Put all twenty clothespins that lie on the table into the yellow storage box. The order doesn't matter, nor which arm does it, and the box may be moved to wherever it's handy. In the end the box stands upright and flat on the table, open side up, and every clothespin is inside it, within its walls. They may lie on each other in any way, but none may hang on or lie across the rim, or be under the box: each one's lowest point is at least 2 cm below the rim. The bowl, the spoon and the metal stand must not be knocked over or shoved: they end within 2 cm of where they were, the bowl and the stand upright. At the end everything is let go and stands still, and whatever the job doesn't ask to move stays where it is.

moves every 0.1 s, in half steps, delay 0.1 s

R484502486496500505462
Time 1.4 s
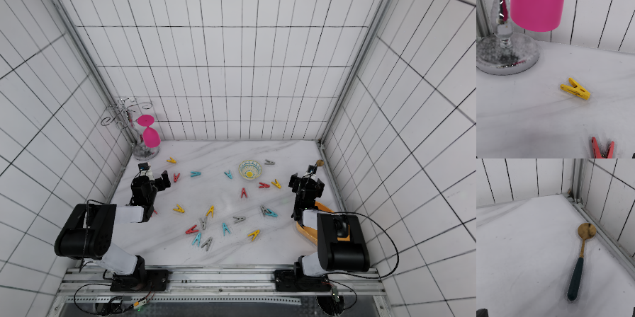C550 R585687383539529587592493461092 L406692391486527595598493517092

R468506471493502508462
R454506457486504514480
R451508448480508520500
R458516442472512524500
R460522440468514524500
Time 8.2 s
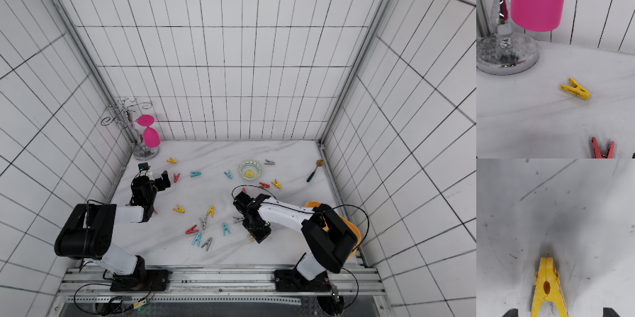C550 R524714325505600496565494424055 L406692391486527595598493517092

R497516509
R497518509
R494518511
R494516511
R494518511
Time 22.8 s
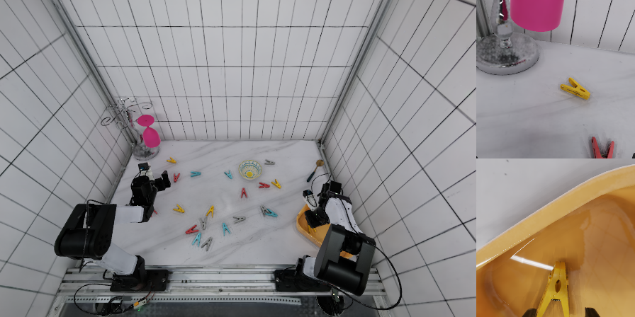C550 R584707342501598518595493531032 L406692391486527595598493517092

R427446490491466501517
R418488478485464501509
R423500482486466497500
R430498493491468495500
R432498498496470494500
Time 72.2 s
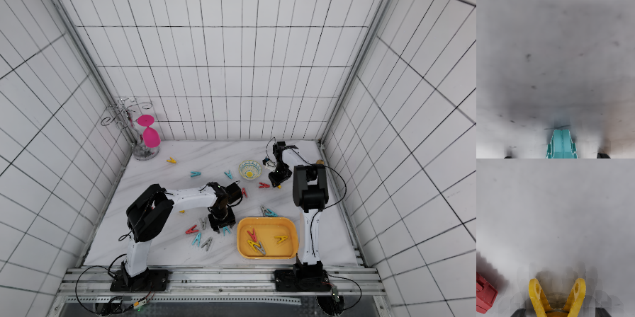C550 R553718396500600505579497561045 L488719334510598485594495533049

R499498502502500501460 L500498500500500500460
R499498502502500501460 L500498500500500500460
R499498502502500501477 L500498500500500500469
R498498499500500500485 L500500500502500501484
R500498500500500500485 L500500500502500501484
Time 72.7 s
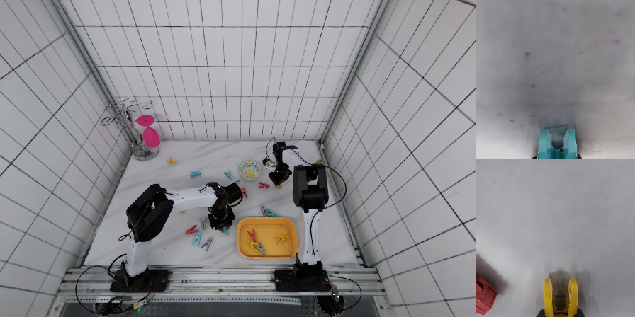C550 R553718396500600506579497561016 L488719334510598485594495533016

R500498500500500500485 L500500500502500501485
R500474500 L499476502
R500448500 L499454502
R497408480502500501490 L506414500506496500490
R496374464506500502490 L517378500513492499490
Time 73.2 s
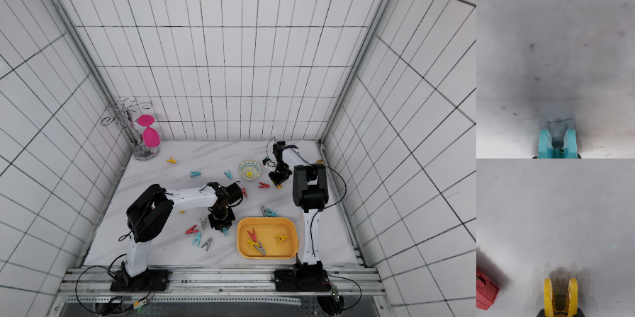C550 R553716396500600504579497561016 L488716333509598484594497533016

R496368443508500503490 L524370498517488495490
R496380430507502505490 L523380496518486496490
R498428442 L505424498512488502490
R499466463 L494460500507492505490
R495488483 L488478504504494506490
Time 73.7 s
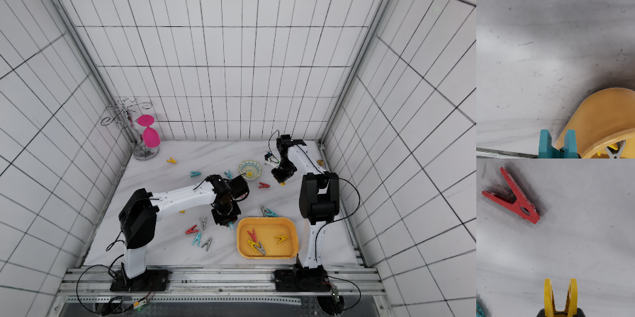C550 R553698387499600509578495562016 L494700332513599492592491537016

R495492490 L490482505504496501490
R496492492 L495480507
R496492492 L497480508
R496492494 L497482508
R497492497 L500482506
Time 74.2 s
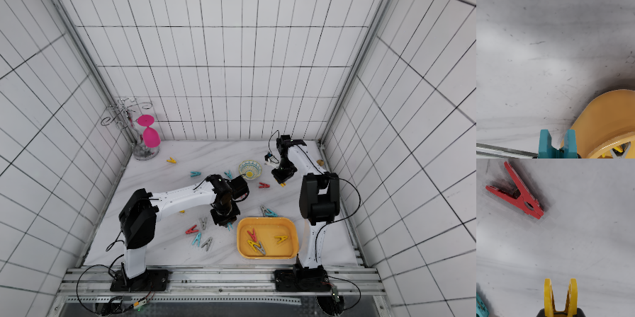C550 R553698386499600508579496562016 L493699332510599492592494539016

R498492499 L500486504
R498492499 L503492503
R499492502
R499492502
R501494503
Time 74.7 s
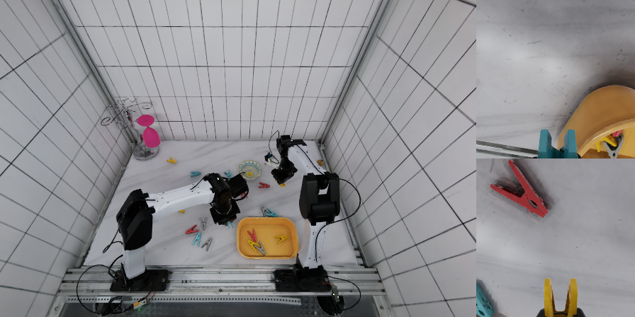C550 R553698386498600507579497561016 L493697333512599494592491538016

R501496503
hold
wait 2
L511486498502500501490
L523470496504500500490
L547472494514500497490
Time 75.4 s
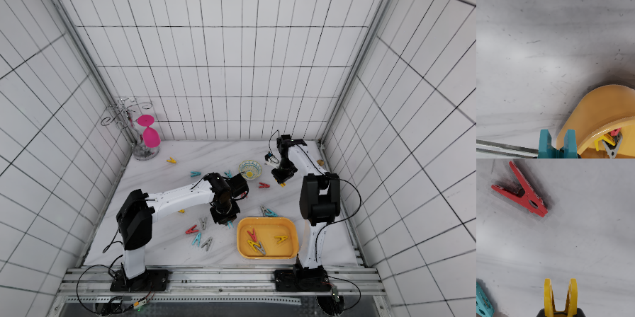C550 R553697386498600508579497561016 L494695333513599495592490539016

L563488485518502498490
L573510482520500499490
L581520489524498498490
L586526498527496495490
L592526500531496492490
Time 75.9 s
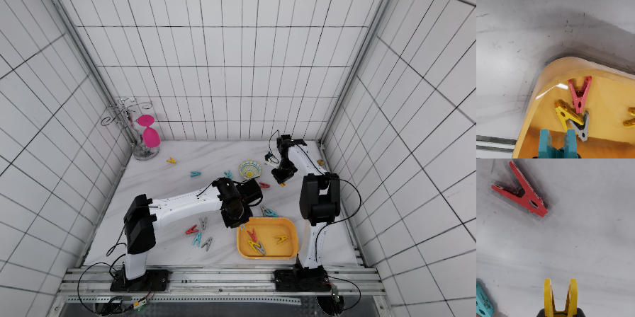C550 R553697386498600508579497561016 L507691329516598506592482534016

L596526501531496490490
L579524506526496493490
L562522510522494493490
L548532514521494495490
L547546511524496494490
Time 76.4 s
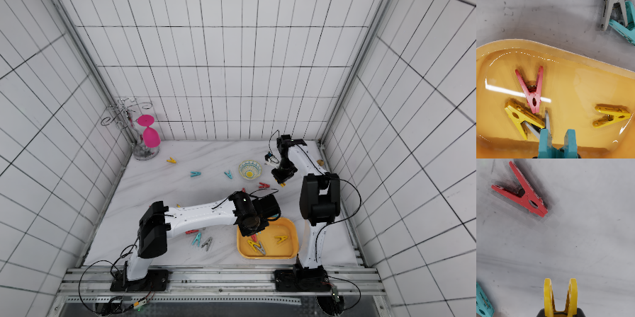C550 R553697386498600508579497561016 L521694326520596521592474531016

L536572511528498493490
L525598507531500492490
L512612509531500492490
L517588517528498489490
L527560520525498486490
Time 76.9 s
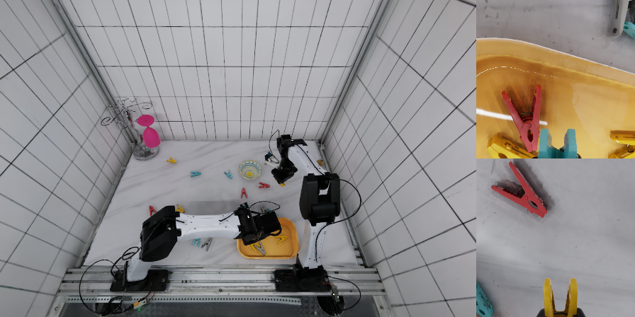C550 R553697386498600508579497561016 L522708326521592533592470526016

L529532519518498485517
L519528513512498492517
R496492482501506498490 L510526508507500498514
R492486465501514498490 L503524503
R487486442499528497490 L499502502505502504500
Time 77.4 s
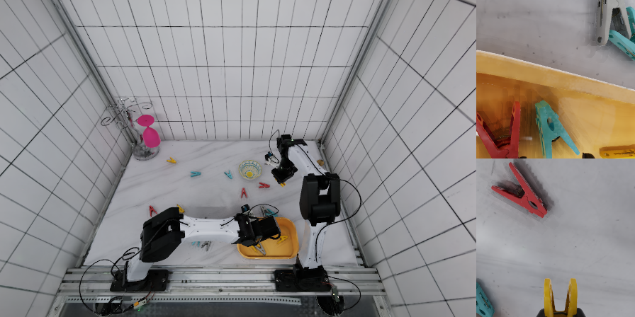C550 R553697385498600508580497560016 L526711328527587541589461525031

R483494430499538497490 L497476501504502506500
R485504432497540497490 L487452512505508508500
R489512443499540497490 L479430522507514511500
R491512454500540496490 L465418530510518514500
R496512471501530496490 L470432523507516511500
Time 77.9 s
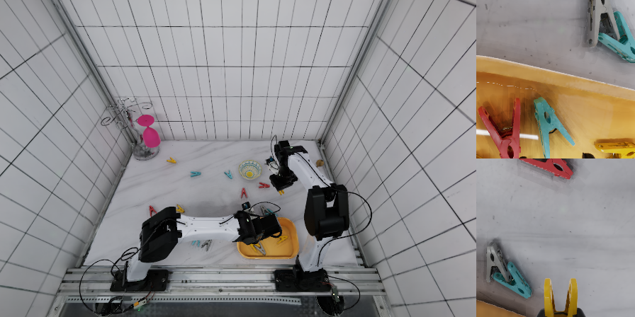C550 R550694372500600508590497544016 L525705328525588541591464521031

R494510466501534496490 L462440535508518512517
R493512455501540496490 L451450540509522516517
R494514457501532496490 L458466533507520515510
R494510453501536496490 L456474537507524515500
R493510450503542497490 L456484537506528517500
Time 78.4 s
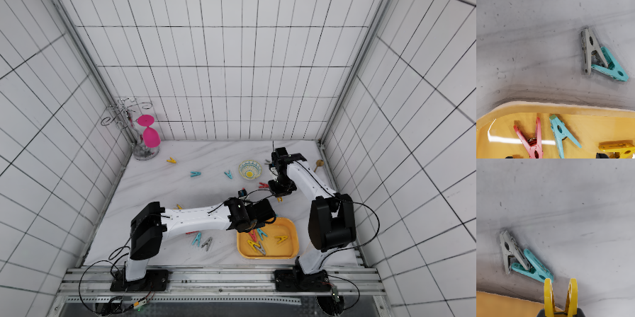C550 R548694364501600508597497526016 L517695335522588542595471512048

R491514437501548496490 L450492543508534520500
R489514432501552496490 L441500544507536522500
R490514434504556495490 L437506543506538524500
R492516435504556495490 L442506540504538523500
R495516434504558495490 L446506542504538523500
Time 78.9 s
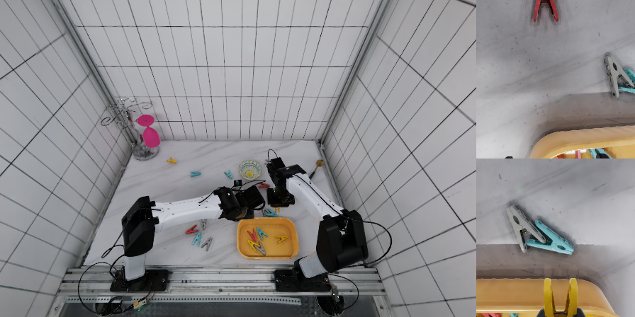C550 R545694350503600509600497500016 L507694344518589542598482496048

R494516436504558495490 L446506542504540523500
R495518434502560494490 L444506541504540523500
R497520433502560494490 L442506540504540523500
R503534435500560494490 L444504541505540521500
R505544440501560492490 L444506541503540520500
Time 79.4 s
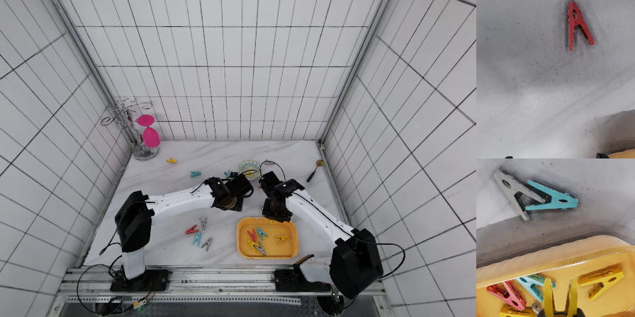C550 R541695335505599511595499468016 L495695355513590542597498475048

R510562457503560492490 L446504542503540520500
R509572476505560493490 L448504543503540520500
R511578493508560495490 L449504541503542520500
R508578503512558496490 L447506540503542520500
R505574508510548495490 L447506540501542522500
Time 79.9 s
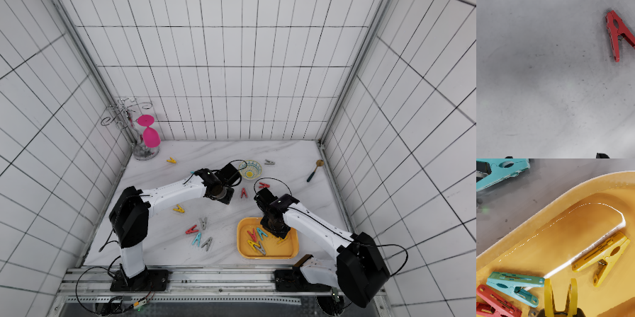C550 R542707326509599508579498439016 L483696364509591541590511457048

R505570508510538495490 L448504543501540520500
R507548511508526495517 L444504548501544522500
R509530510507516494517 L442504553502546524500
R510518508505508493515 L454504545501540520500
R514516503503506491500 L469504538501534515500
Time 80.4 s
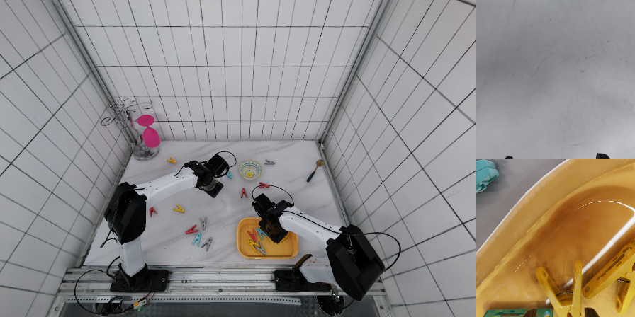C550 R540713327509599510569501428032 L471696373504592539578521442048

R516516497502504490500 L481506529500530511500
R518492496500504489500 L475508538500532513500
R515466495499502491500 L464514546498534516500
R511436506500506496500 L460514549498532516500
R506412519501510503500 L464516544498532516500
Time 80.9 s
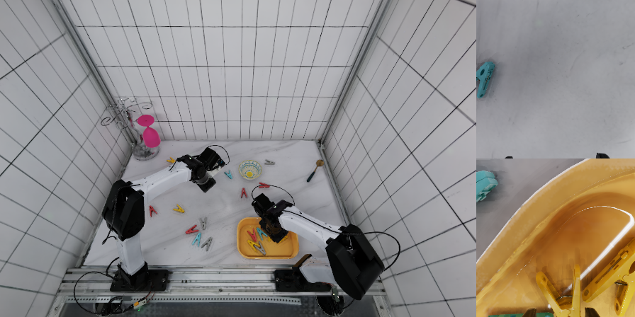C550 R541712327511599511567500426032 L463695380502592540566529430048

R509410522500514504500 L472518536496530516500
R515434529496518505515 L468516539496532516500
R513458533493520508515 L461518547497534518500
R509478550491524512508 L448518555496538522500
R502488563490526515500 L441520561495542524500
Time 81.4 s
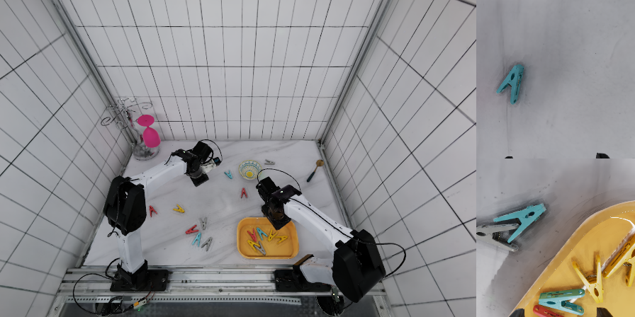C550 R542698336508599513557506418047 L455696387499592539551534421048

R496492556492522516500 L453518553496538522500
R492494563495522519500 L451518552494540523500
R491496569496526522500 L448518555493544525500
R491496565497524520500 L453518551494538521500
R490498573499526521500 L444522552494538523500
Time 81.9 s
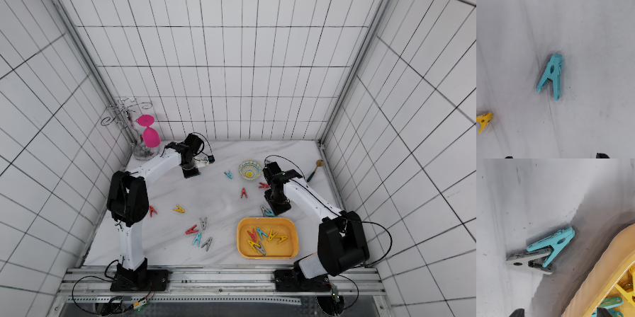C550 R543697348502600507541506409047 L444696398494593538529537412048

R489500577498526523500 L443522551493540525500
R490500569497524520500 L452520548492536521500
R492502574497526520500 L446520553492538523500
R491500576496528522500 L441522555491540524500
R490500567497524520500 L450522548492536523500
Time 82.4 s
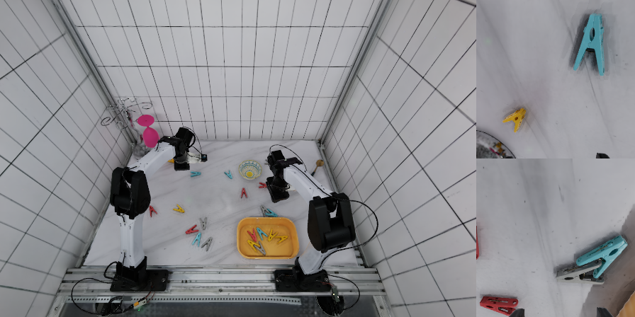C550 R543698361494600506525508403047 L432696408490592537506537407048

R493502570494528521500 L444526548489538524500
R491504569492528521500 L441526549487540525500
R492502563493524519500 L451524546488536521500
R493504547492520516500 L457526535489530519500
R493502530491516514500 L468528522488526515500
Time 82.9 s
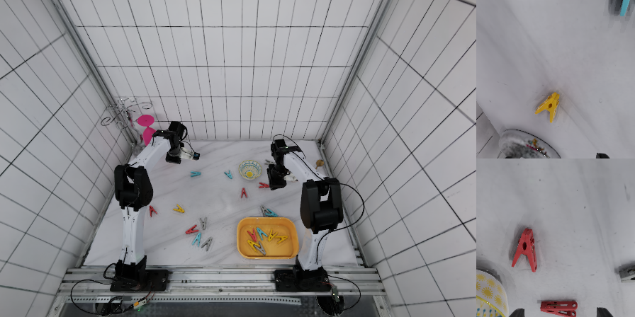C550 R542699377486599508507509401047 L421696418485592536484534407048

R493502531491516514500 L472526524488526515500
R495504537490518515500 L465528530490524515500
R495512532490518515500 L464534529491522514500
R493518525489516513500 L465540525489520513500
R491522514490512511500 L476544519490518511500
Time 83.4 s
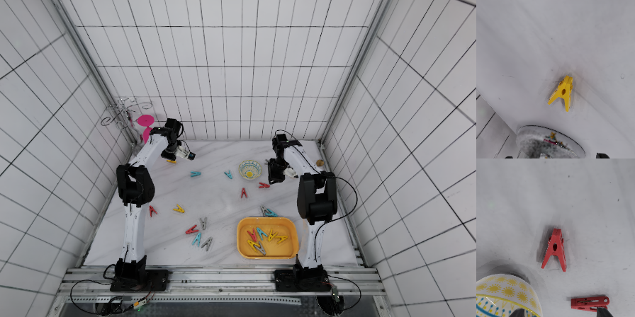C550 R542700384481598507496507400047 L415697424481592536469529409048

R488522508492508510500 L483544517491516507500
R490520505495506509500 L490544511492512505500
R490520505495504507500 L491542514494508504500
R490522503495504507500 L491542514497506503500
R490528503495502507500 L491542512
